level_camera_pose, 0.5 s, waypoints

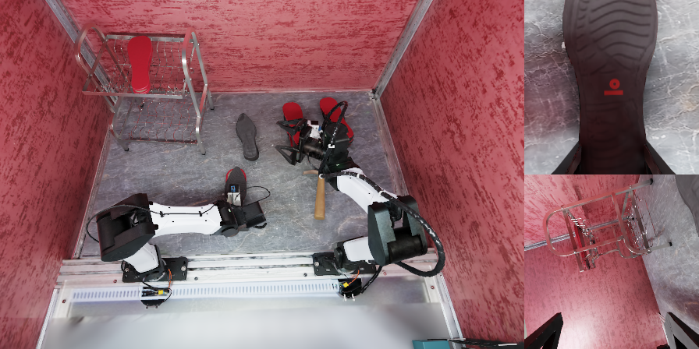R 64 721 506, -87 15 48, 1 96 -28, 94. L -85 927 308, -1 90 43, 100 1 0, 49. Camera 955, 1 89 46, 100 -1 0
R516680377413515548501596472094 L479732327499590543600501500049

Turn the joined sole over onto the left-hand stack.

R516680376413515548501596472095 L485707335532587538589458519034
